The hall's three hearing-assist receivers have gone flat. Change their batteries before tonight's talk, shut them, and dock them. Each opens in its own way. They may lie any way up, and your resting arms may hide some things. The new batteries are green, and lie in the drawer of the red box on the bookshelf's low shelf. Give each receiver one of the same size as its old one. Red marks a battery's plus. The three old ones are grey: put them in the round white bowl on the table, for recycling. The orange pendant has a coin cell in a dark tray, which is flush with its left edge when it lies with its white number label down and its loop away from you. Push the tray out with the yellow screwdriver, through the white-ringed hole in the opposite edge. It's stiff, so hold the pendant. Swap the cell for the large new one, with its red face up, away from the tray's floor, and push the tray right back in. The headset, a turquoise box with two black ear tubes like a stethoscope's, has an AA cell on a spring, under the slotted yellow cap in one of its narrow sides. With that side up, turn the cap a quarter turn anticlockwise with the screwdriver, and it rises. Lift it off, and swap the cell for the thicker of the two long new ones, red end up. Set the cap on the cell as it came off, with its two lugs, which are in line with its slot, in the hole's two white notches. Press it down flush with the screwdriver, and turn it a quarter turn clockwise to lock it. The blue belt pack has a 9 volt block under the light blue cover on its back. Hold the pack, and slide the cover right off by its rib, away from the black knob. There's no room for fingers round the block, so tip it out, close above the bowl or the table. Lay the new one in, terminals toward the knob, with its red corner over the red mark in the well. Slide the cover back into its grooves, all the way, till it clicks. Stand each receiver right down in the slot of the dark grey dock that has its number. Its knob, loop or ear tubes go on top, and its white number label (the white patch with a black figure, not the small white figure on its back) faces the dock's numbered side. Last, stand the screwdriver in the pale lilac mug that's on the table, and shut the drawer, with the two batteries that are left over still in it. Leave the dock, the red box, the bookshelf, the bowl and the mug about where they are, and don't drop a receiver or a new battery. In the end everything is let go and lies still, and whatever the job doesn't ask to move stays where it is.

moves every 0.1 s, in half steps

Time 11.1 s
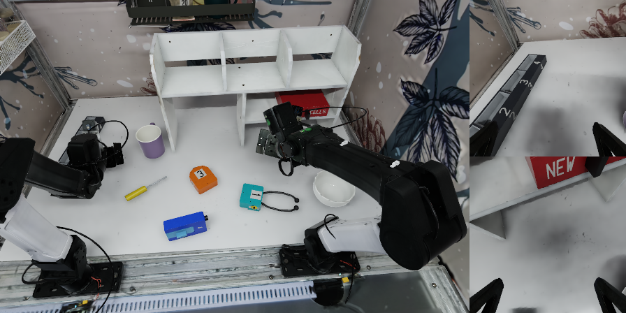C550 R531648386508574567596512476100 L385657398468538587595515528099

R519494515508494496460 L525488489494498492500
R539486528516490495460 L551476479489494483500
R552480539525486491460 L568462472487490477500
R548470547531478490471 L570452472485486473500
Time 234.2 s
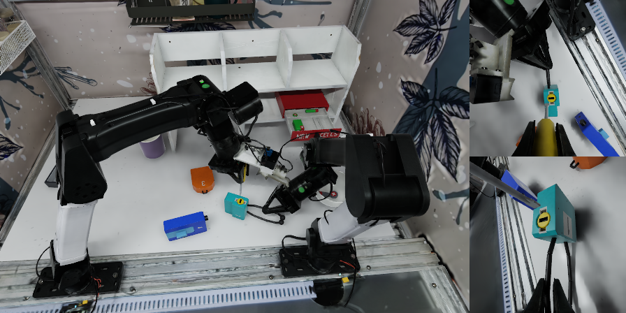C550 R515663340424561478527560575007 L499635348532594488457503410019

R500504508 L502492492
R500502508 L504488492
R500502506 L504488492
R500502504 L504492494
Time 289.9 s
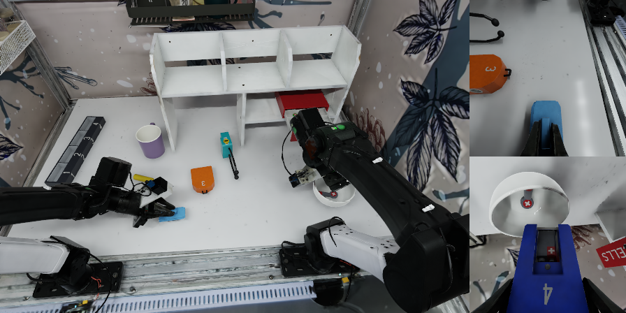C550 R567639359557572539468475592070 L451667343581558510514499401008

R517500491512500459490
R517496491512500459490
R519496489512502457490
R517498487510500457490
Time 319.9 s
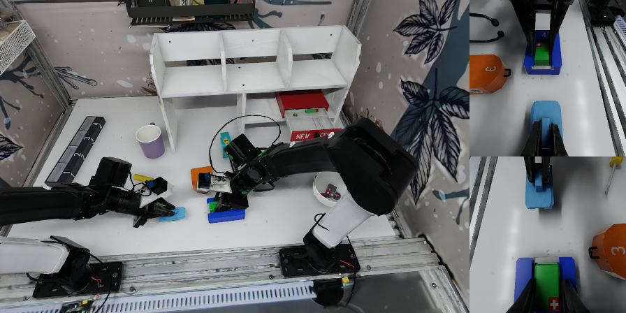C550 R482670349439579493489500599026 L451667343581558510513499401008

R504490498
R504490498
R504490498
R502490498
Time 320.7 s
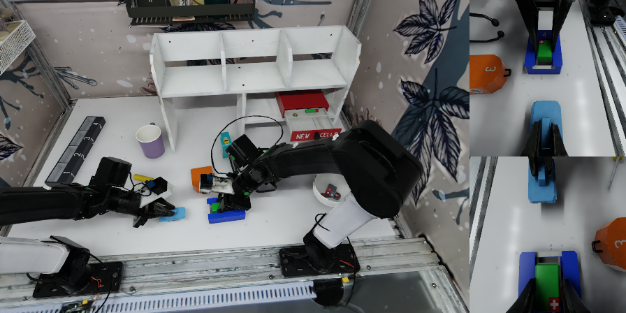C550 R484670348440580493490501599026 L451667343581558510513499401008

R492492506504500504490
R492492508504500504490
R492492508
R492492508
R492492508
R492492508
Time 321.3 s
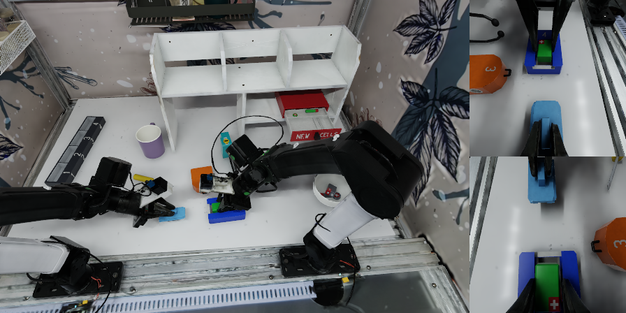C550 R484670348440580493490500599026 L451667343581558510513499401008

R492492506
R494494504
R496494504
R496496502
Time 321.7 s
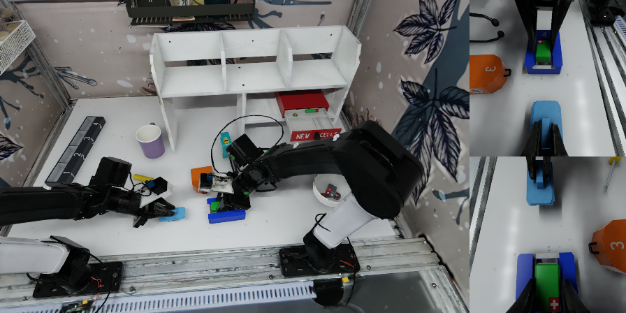C550 R483669348439579494490499599026 L451667343581558510513499401008

R496496502
R496496502
R498496502
R498496500
R498496502
R498496502
R496498500
R496498496
R496502496
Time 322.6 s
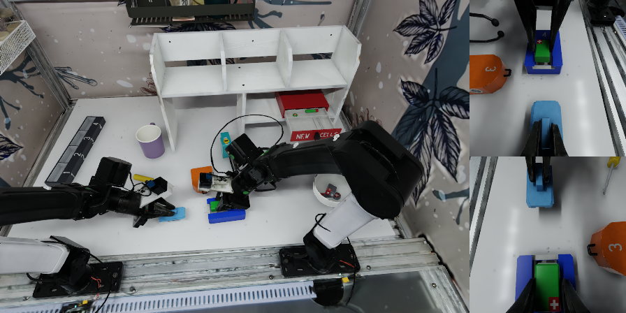C550 R482669348439579494489499599026 L451667343581558510513499401008

R498502498
R500506500498500498490
R500508500
R500512500496500496490
R500516498494500496490
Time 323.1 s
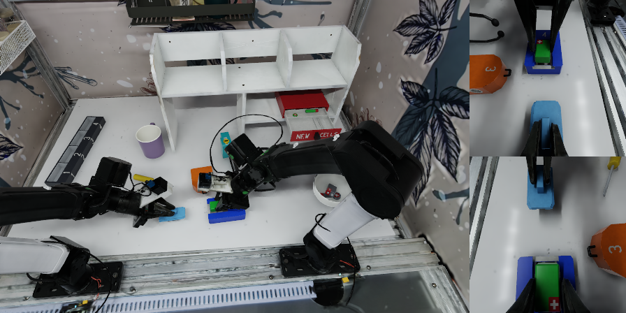C550 R482669349439579494489499599026 L451667343581558510513499401008

R502516498494500496490
R502516496496500496490
R502512496
R502512498
R502512498
R502512498
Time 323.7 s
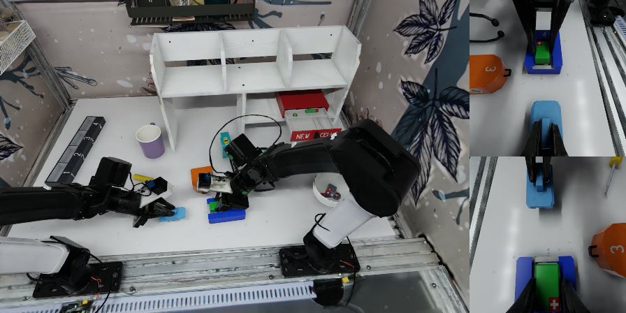C550 R482669349439579494489500599026 L451667343581558510513499401008

R502510498
R502506498
R502506498
R502506498
R502506498
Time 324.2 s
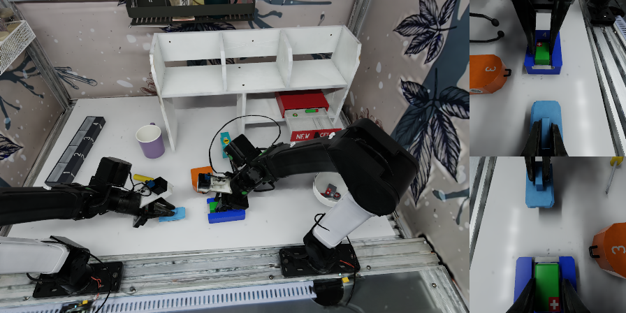C550 R482670349439579493489500599026 L451667343581558510513499401008

R504506496
R504506496
R504506496
R504502496
R504498496500500500490
R504496496
R504492496502500502490
R504492496
R504492496
R504492496
R504492496
R504494496
R504496496
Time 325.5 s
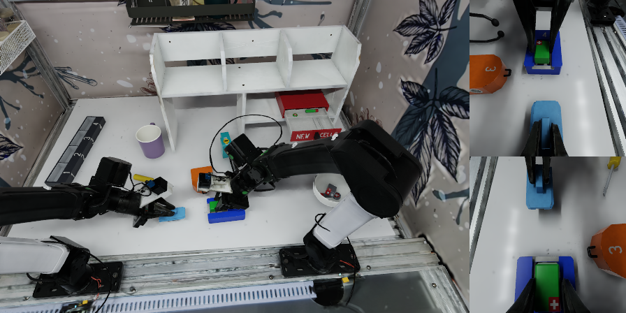C550 R482669349439579494489499599026 L451667343581558510513499401008

R502500496
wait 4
R500500500
R500502500
R500502500500500500514
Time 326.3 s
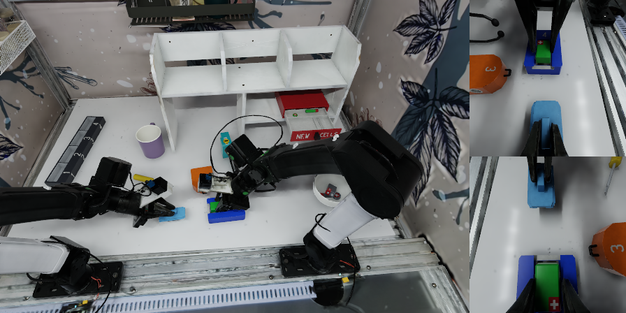C550 R482669348439579494489499599026 L451667343581558510513499401008

R500502500500500500513
R498500502500500500511
hold
hold
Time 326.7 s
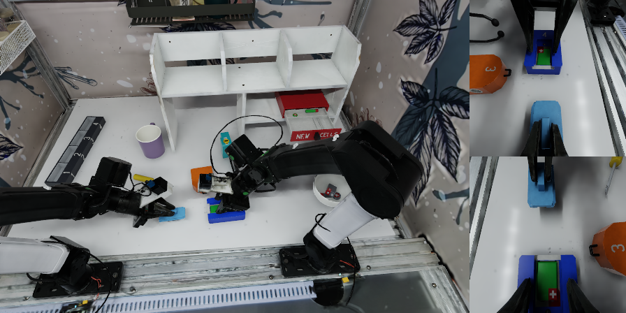C550 R482669348439579494489499599038 L451667343581558510513499401008

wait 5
R498488502
R498474502
R498462502
R498452502
R508460502500500506500
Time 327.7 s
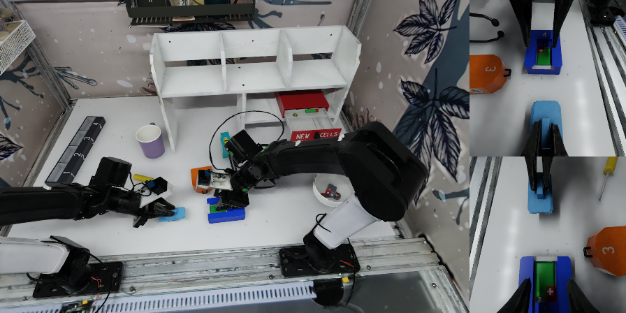C550 R482665349438579495489498599038 L451667343581558510513499401008

R518476501498500508500
R538486500493500522540 L510500501
R554490499492500534540 L518498501
R560496493492496542540 L522498505502502500493
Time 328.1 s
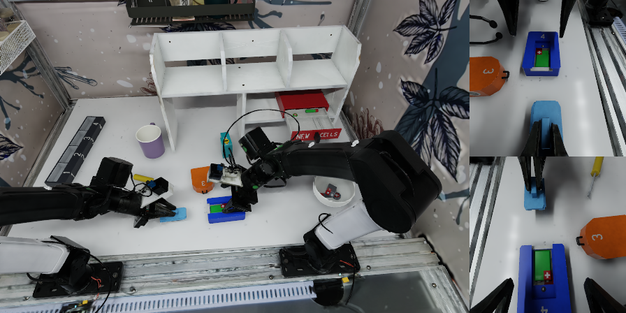C550 R489664350432573495494501600081 L453667342581558509512498401008

R544494492496490544520 L520498509
R529490492498488542510 L515498515
R519492489500486538500 L515492519
R515498489500488532500 L515490519506496500493
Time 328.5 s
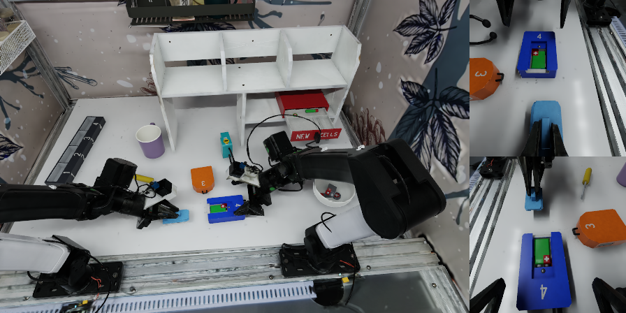C550 R495664351420560493493502600095 L454667342581558507511497401008

R513502487501490526500 L515490519
R507500488501492518500 L511492517
R507498490501492518500 L509492519
R510502493499494516500 L511492519
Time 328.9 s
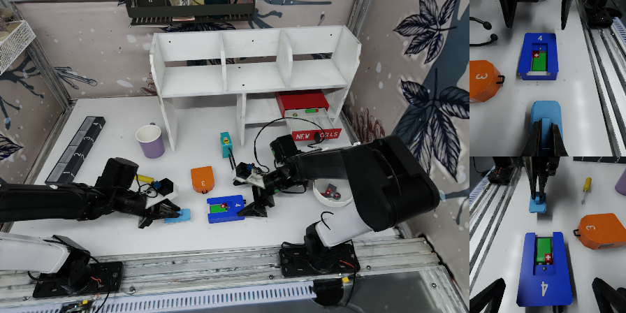C550 R496664351416554492491501600095 L455667342581558508512498401008

R517506491497496516500 L511492517
R517506489497496518500 L513492517
R511504487497494514500 L511492517
R505500486497494512500 L509494517
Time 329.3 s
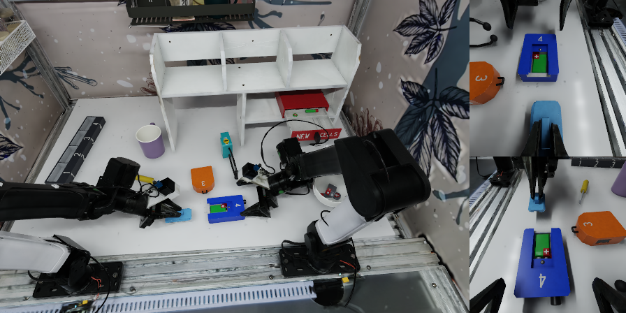C550 R499666352414550492491501600095 L456667342581559508512498401008

R501498484498496508500 L507492516
R501496486496498508500 L507494514
R503498488496498506500 L507494514
R503498488496498506500 L507494514
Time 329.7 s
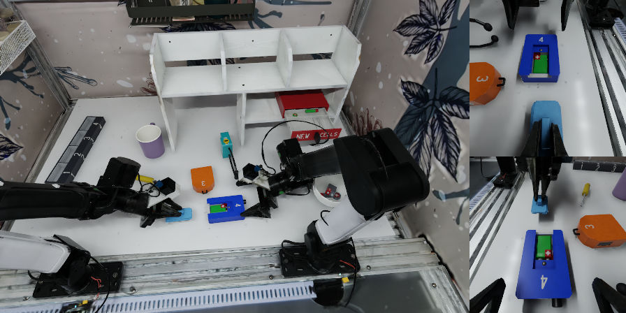C550 R498665351412547491489499599095 L456667343581559509512498401008

R503500490496500504500 L505494512
R503502490 L504496508
R502502494 L502498504
hold
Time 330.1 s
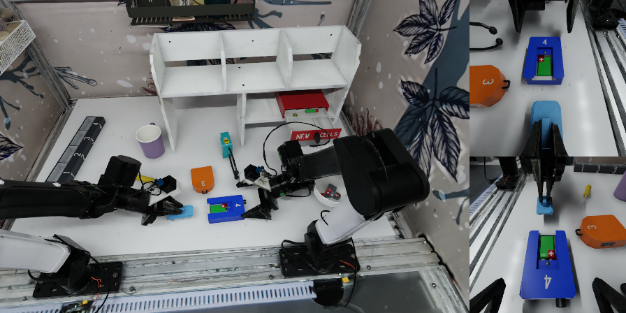C550 R499665350412546490489500599095 L457666344581558510513500401008

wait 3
R494508498
R488514495498498498500
R484522497
R482524501
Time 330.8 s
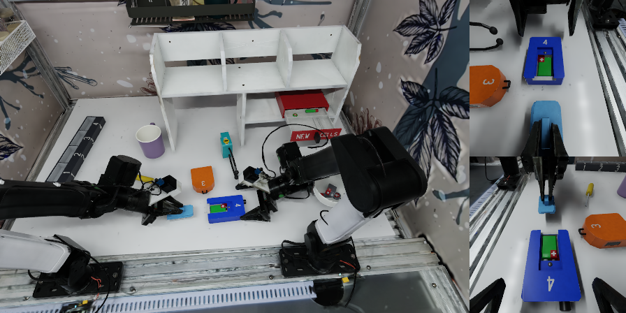C550 R498667349412546488488503599095 L457666344581558510513500401008

R482526503
R484524505504500498500
R485518509
R487518511506500498500
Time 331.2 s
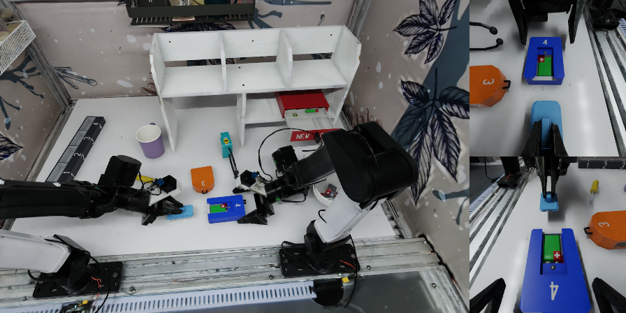C550 R496670348412545487487503599095 L457666344581558510513500401008

R489520509506502498500
R492518508
R492518506
R489516509504502496500
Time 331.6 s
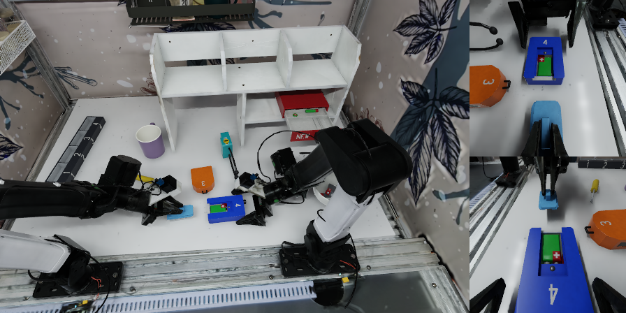C550 R495672348411544487487503599095 L457666344581558510513500401008

R492516508504502496500
R496512508504502494500
R498510508504502494500
R498508508504502494500
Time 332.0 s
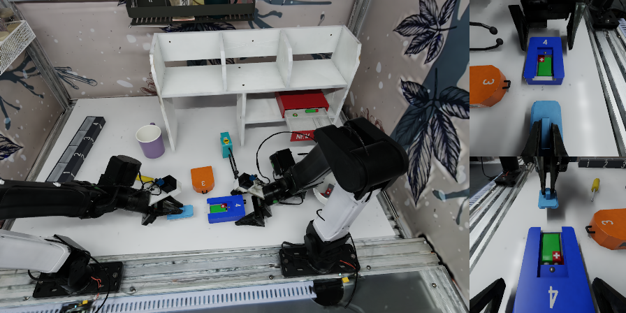C550 R494673348411544487487503599095 L457666344581558510513500401008

R498508508504502494500
R498508508504502496500
R498506506
R498506504
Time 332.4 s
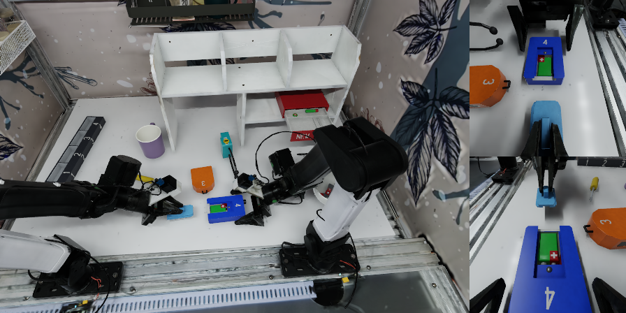C550 R494674349412546489488501599095 L457666344581558510513500401008

hold
hold
hold
hold
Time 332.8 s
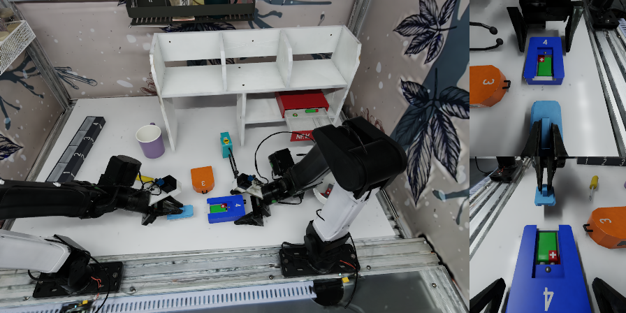C550 R494674349412546489488501599095 L457666344581558510513500401008

hold
R500500498498498500460 L506504502500502500493
R500498500500498500460 L514508505
R500498500500498500460 L520510509500504498493
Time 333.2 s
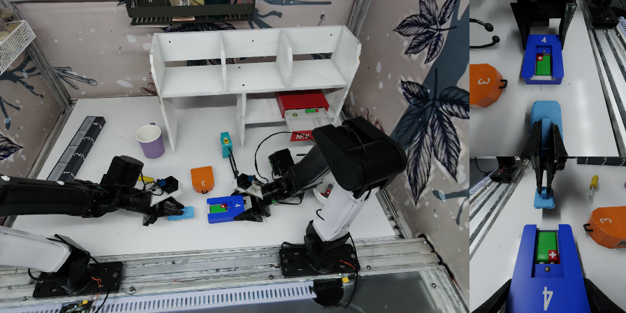C550 R494674349412546489488501599070 L458667344580559509512498401008

R500498500500500500460 L521508513
R500498500500500500460 L517500517504500496493
R500498500500500500460 L517494515504500494493
L517492513504500494493
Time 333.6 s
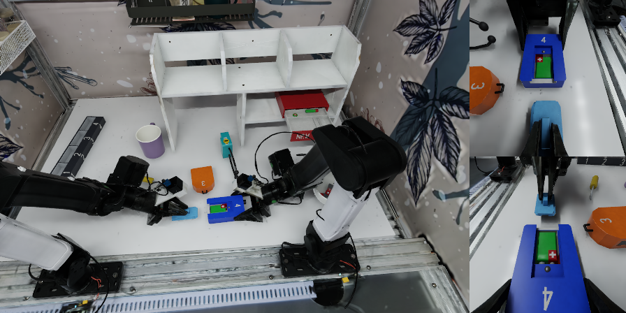C550 R494674349412546489488501599070 L460669345580559507510498401008

L519494511
L518496507
L518494509
L517494511
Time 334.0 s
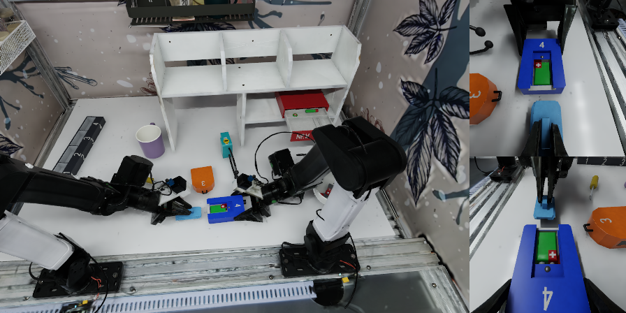C550 R494674349412546489488501599070 L463669345581558506509497400008

L511496513504496500493
L505498512504496500493
L501498510504494500493
L500500508
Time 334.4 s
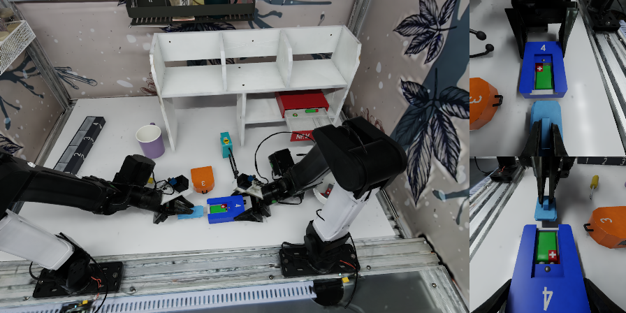C550 R494674349412546489488501599070 L464669345581558506509498400008

L500500508
L498500508
L498502506
hold
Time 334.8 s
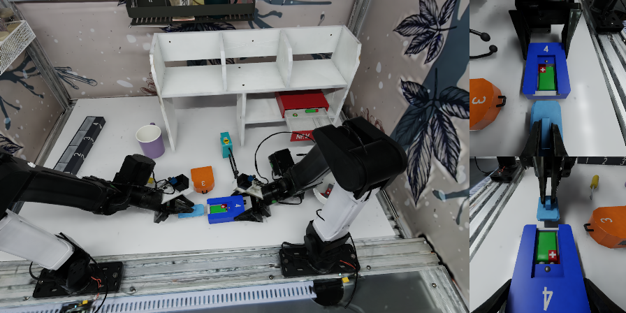C550 R494674349412546489488501599070 L464668347581558508510499401008

hold
L496504498
L496504496
L496506496
L496504496
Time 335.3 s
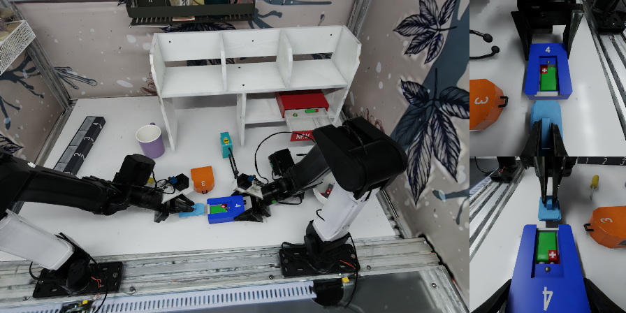C550 R494674349412546489488501599070 L465668347581558509511500401008

L496504496
L498502496
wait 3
L504500500
L506498498500500498493
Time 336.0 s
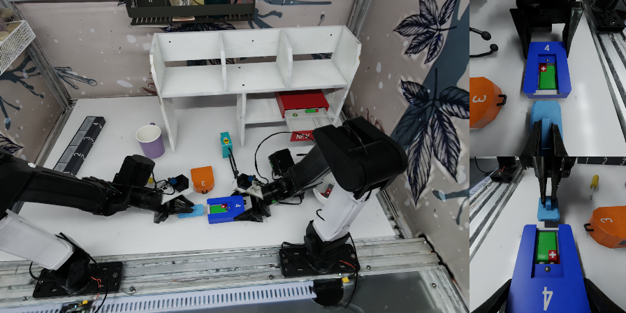C550 R494674349412546489488501599070 L464669346581558509511499401008

L510496499
L512496499500500496493
L514496501
L516498503
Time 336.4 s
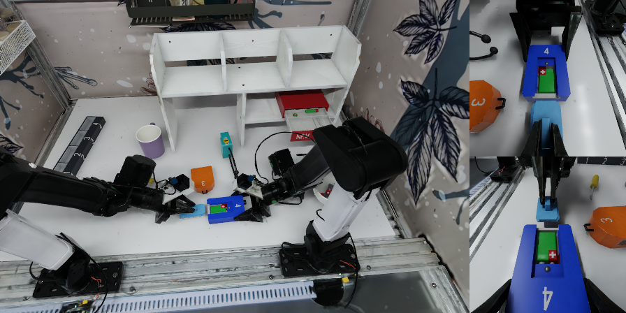C550 R494674349412546489488501599070 L465668346582557509511499401008

L516500501
L516500503
L516498507
L514498509
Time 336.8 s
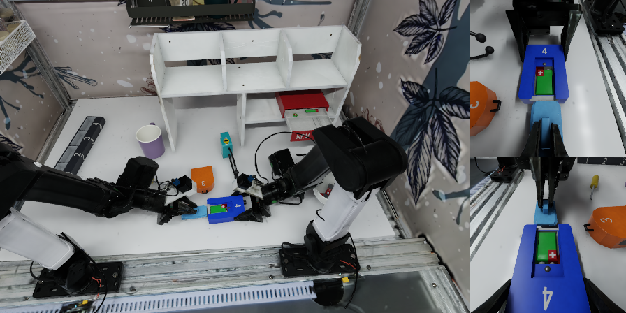C550 R494674349412546489488501599070 L467669346582557508511498401008

L514498509
L516496509
L520494509
L524492509
